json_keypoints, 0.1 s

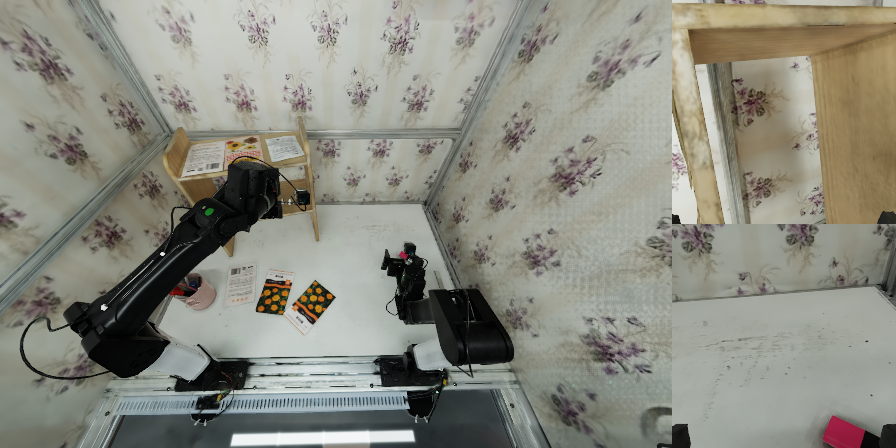R 363 -317 114, 97 -9 -22, -10 -99 -3, 90. L 416 102 398, 91 -10 -40, -40 2 -92, 89. Camera -61 -62 796, 64 -2 -76, -2 -100 1
{"right": {"points": [246.8, -305.7, 139.7, 369.0, -262.4, 115.0, 357.8, -371.4, 112.0]}, "left": {"points": [306.5, 114.5, 445.4, 394.1, 103.8, 347.6, 437.5, 101.1, 447.4]}}

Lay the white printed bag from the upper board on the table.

{"right": {"points": [246.8, -305.7, 139.6, 369.0, -262.4, 115.0, 357.8, -371.4, 112.0]}, "left": {"points": [328.5, 85.8, 478.2, 425.1, 79.1, 388.5, 459.3, 75.8, 492.6]}}
